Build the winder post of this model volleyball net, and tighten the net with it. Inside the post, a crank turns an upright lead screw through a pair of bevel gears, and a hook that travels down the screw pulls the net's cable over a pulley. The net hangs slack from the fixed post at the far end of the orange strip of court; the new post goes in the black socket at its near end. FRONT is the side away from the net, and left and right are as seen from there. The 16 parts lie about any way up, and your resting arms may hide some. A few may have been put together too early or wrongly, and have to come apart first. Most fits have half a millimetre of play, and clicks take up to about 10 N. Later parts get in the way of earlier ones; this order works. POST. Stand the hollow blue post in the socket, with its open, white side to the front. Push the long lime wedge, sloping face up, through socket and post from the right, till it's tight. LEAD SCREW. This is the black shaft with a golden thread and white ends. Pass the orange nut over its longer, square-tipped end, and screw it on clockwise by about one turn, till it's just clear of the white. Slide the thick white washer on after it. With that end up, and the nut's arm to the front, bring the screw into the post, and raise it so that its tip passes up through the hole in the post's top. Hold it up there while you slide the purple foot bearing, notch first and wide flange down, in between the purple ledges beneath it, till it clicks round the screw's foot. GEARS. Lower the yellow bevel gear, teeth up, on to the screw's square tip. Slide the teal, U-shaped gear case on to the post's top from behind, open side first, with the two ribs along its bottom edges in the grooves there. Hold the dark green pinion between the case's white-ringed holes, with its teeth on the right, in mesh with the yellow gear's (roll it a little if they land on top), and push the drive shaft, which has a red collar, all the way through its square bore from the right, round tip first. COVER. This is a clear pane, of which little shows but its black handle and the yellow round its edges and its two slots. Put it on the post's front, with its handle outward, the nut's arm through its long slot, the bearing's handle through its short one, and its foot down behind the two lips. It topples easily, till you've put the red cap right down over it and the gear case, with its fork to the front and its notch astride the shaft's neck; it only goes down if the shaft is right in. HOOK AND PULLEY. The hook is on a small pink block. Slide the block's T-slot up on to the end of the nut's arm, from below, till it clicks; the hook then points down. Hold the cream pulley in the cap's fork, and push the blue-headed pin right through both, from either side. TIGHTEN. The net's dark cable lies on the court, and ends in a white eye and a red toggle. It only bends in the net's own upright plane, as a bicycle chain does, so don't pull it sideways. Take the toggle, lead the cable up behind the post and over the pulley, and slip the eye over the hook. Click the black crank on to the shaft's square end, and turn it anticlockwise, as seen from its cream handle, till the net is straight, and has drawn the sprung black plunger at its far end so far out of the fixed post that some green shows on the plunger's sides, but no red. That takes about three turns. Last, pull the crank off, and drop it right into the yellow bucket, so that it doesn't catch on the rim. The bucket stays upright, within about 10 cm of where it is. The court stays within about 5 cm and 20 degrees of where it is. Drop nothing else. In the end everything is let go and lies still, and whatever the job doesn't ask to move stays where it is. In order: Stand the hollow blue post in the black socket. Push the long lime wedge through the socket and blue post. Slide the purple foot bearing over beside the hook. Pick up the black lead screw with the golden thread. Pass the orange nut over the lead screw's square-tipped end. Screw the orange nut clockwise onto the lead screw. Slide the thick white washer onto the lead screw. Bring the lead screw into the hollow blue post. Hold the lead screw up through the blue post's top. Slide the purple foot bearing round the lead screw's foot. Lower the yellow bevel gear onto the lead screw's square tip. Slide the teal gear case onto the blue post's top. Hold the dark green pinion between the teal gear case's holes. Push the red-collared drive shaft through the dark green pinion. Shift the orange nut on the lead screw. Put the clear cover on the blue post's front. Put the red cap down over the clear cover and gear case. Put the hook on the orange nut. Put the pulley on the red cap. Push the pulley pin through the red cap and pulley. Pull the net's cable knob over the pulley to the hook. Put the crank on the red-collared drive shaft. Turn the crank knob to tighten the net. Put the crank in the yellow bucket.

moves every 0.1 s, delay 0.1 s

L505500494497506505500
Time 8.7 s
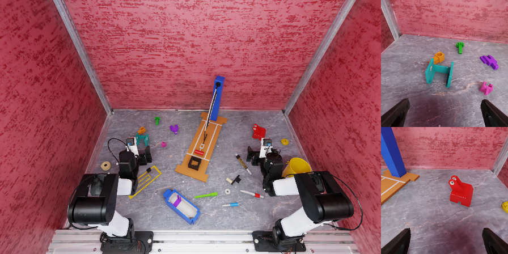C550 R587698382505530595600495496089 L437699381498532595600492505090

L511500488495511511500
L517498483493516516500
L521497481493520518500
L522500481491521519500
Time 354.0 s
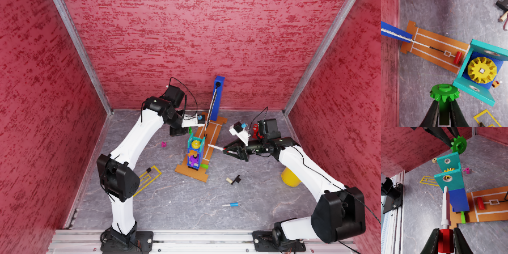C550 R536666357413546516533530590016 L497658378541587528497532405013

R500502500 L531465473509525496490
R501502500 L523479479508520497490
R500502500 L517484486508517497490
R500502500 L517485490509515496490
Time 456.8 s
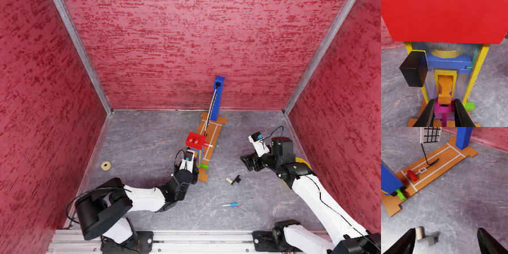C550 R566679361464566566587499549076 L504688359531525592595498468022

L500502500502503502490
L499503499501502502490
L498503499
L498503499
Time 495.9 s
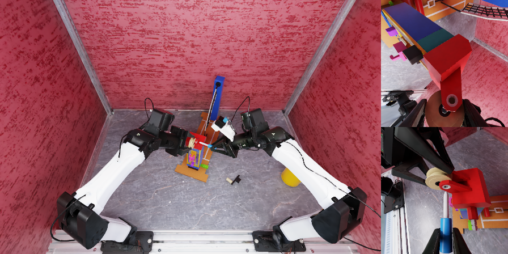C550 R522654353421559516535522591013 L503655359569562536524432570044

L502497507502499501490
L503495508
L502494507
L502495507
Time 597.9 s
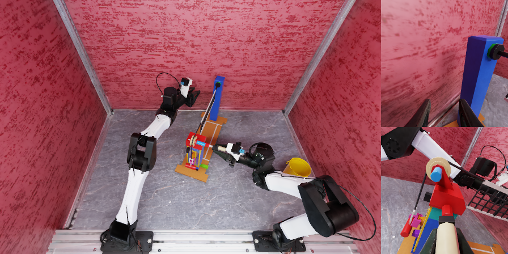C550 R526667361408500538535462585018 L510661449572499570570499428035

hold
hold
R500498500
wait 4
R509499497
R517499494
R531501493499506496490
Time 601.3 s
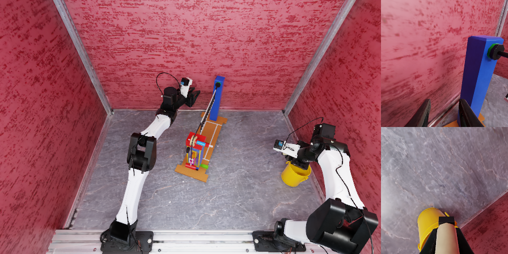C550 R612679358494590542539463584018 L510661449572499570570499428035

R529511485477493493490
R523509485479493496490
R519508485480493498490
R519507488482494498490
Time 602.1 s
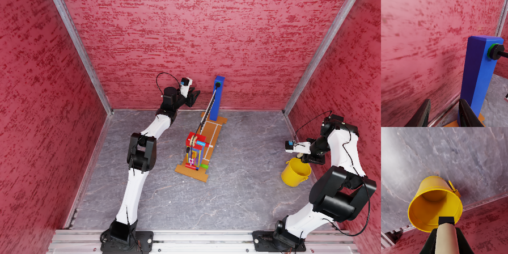C550 R628682356503599514528486595018 L510661449572499570570499428035

R505511490489497501490
R505511491490497501490
R505511492490497502490
R504509493491498502490
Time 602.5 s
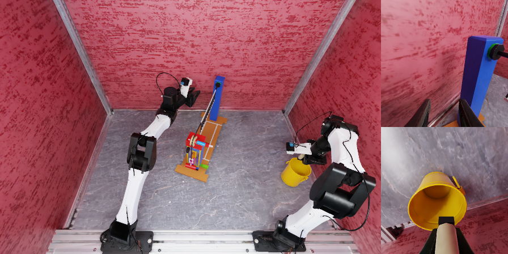C550 R630684355503600509526490596018 L510661449572499570570499428035

R502506493492498502490
R500505493493498502490
R499504493494498502490
R499504493494499502490
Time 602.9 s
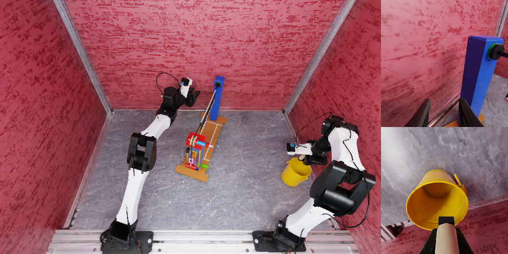C550 R631685355503600507525492596018 L510661449572499570570499428035

R499504494494499502490
R499504494495499502490
R499503496496499502490
R499501497
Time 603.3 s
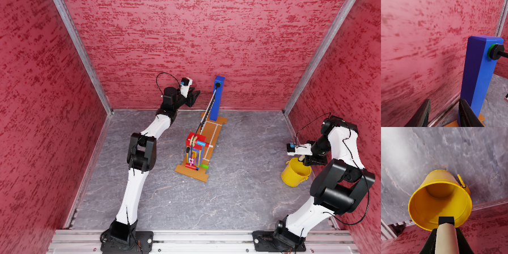C550 R631686354502600504524496597018 L510661449572499570570499428035

hold
hold
hold
hold
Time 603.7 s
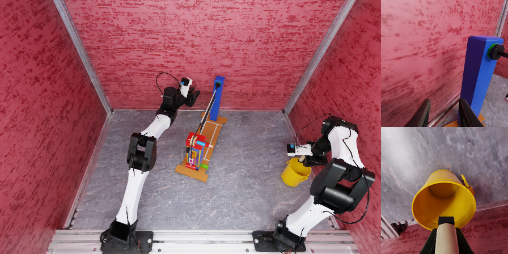C550 R631686353501600502524498597018 L510661449572499570570499428035

hold
R497508500
R495516499
R495525500
R497527502
R500517505503500498490
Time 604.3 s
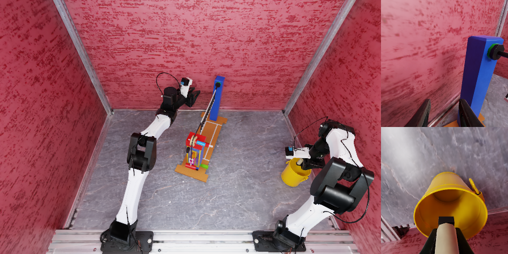C550 R630693351499600498524502597018 L510661449572499570570499428035

R501515507504500497490
R501515507504500498490
R500517505503500498490
R500513505503501498490
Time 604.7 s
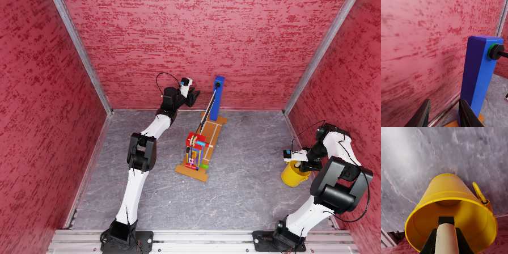C550 R630697352500600499524501597018 L510661449572499570570499428035

R500511505503501498490
R499511505503500499490
R499512504
R499512504
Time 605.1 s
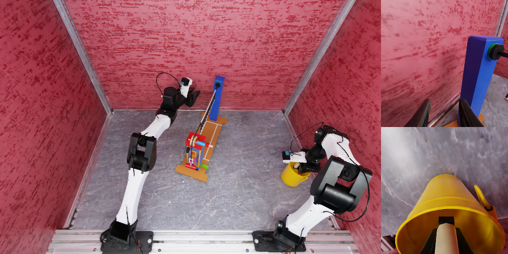C550 R631699352500600500524499597018 L510661449572499570570499428035

R499513504
R498512503
R498510503
R498507503
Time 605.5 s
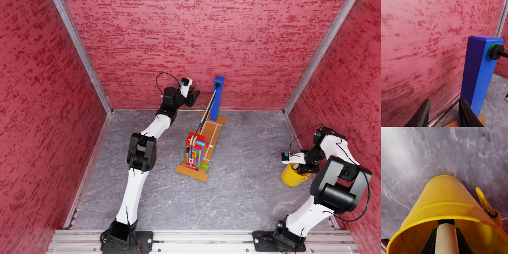C550 R631702352501600501524499597018 L510661449572499570570499428035

R498506503
R498506502
R498506502
R497505501
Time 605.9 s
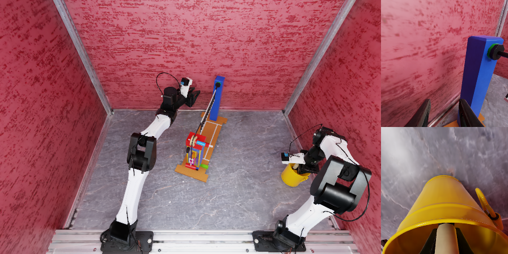C550 R631702353501600502524498597018 L510660449572499570570499428035

R498503502
R498501501
hold
hold
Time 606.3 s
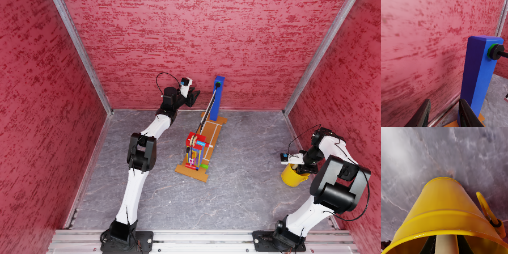C550 R631703353501600502523498597018 L510660449572499570570499428035

R499500500500501500514
R499500500500501500514
R499500500500501500512
hold
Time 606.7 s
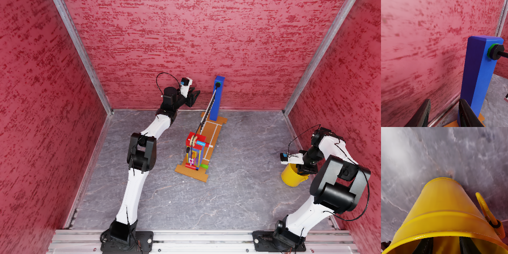C550 R630703353501600502524498597030 L510660449572499570570499428035

hold
hold
hold
hold
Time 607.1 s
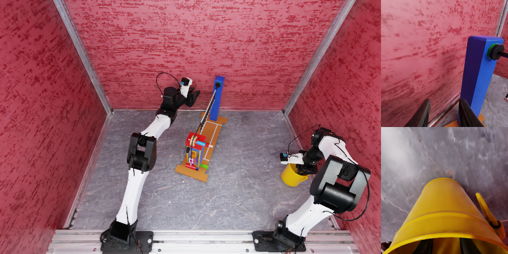C550 R630703353501600502525498597030 L510660449572499570570499428035

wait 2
R500487500
R500475499
R500460499
R500449499
R498444495
R496444491
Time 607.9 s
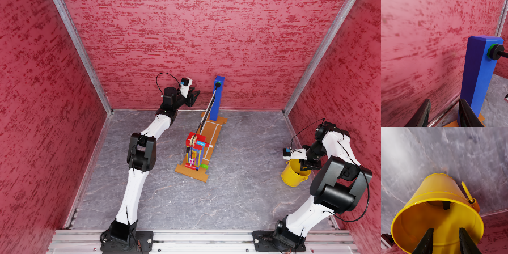C550 R631694355502600504525496597030 L510660449572499570570499428035

R495448488497499501500
R494452487496499502500
R494469486496500502500
R495485486495500502500
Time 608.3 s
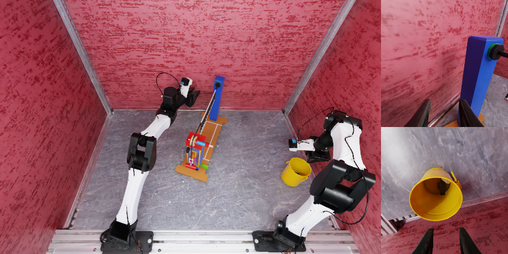C550 R631678356504600506524493597030 L510660449572499570570499428035

R496497488495500503500
R498498491496500502500
R499498494
R500498496
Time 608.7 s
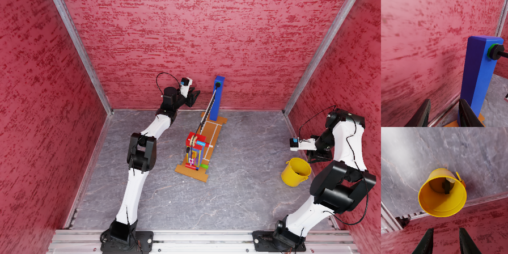C550 R630676354502600503525497597030 L510660449572499570570499428035

R500498497
R501498499
hold
hold
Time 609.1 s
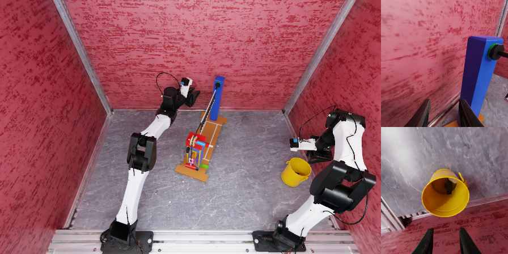C550 R630676353501600502525498597030 L510660449572499570570499428035

hold
hold
hold
hold
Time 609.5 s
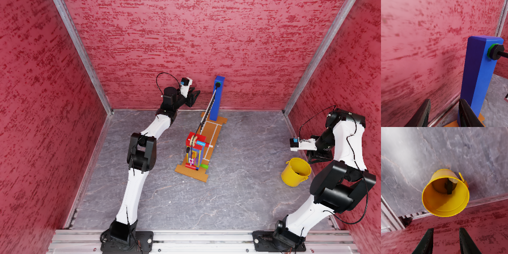C550 R630676353501600502524498597030 L510660449572499570570499428035

hold
hold
hold
hold
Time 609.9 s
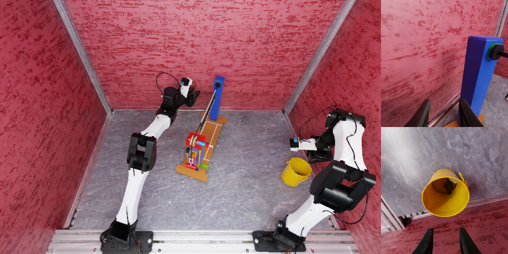C550 R630676353501600502524498597030 L510660449572499570570499428035

hold
hold
hold
hold
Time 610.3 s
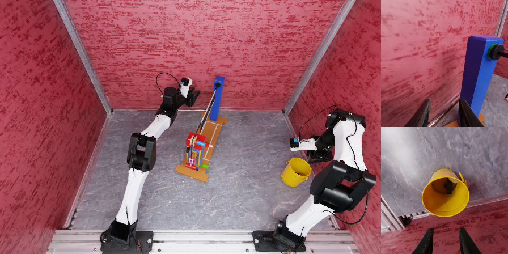C550 R630676353501600502524498597030 L510660449572499570570499428035

done
